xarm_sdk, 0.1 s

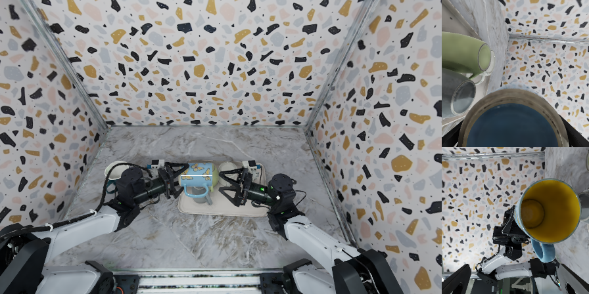R 259 -76 229, 33 94 -1, -3 0 -100, 94. L 316 56 187, 55 -82 -17, 18 -8 98, 84. Camera -59 -55 792, 64 -2 -77, -1 -100 2
right.set_servo_cartesian([259.4, -75.6, 229.3, -90.8, 1.7, -19.3])
right.set_gripper_position(843)
left.set_servo_cartesian([316.0, 55.7, 187.0, 99.6, 5.8, 35.0])
left.set_gripper_position(755)

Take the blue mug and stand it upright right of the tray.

right.set_servo_cartesian([262.5, -73.6, 235.7, -90.2, 0.7, -19.8])
right.set_gripper_position(850)
left.set_servo_cartesian([311.4, 53.2, 230.3, 91.3, 1.4, 32.5])
left.set_gripper_position(388)
